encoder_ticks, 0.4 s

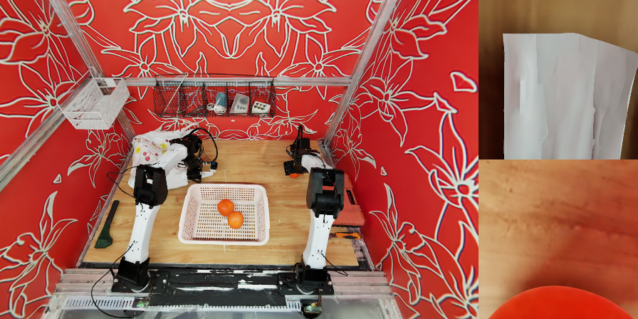R joints -4 124 93 -36 0 -12, 502 -342 38, 40 -3 -92, 11 -99 8, 78. L joints -16 143 125 -67 7 73, 479 153 16, 5 -14 -99, -100 -4 -5, 65. Camera -139 -67 871, 65 1 -76, 1 -100 0
2003,3462,3105,1638,2051,1914,78,1871,3677,3472,1284,2127,2877,65

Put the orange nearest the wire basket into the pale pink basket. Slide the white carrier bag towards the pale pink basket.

2003,3462,3105,1638,2051,1914,63,1871,3679,3478,1287,2126,2878,49
